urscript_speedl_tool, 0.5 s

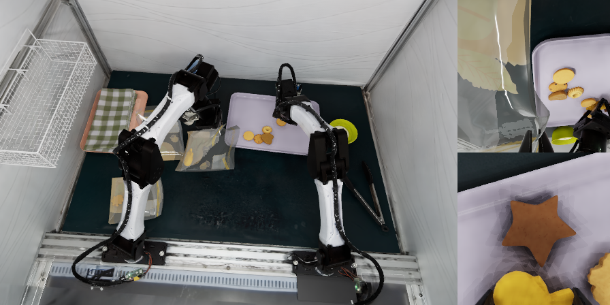R 261 942 671, 21 86 46, 91 -1 -41, 57. L -18 807 526, 40 91 0, 19 -8 98, 5. Camera 961, 2 88 47, 100 -2 0

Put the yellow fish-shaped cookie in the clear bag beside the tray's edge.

speedl(in_tool([-0.001, 0.000, 0.002, 0.01, 0.00, 0.00]), a=5) # right
rq_move(118) # right
speedl(in_tool([-0.010, 0.001, 0.015, 0.02, 0.09, 0.02]), a=5) # left
rq_move(255) # left
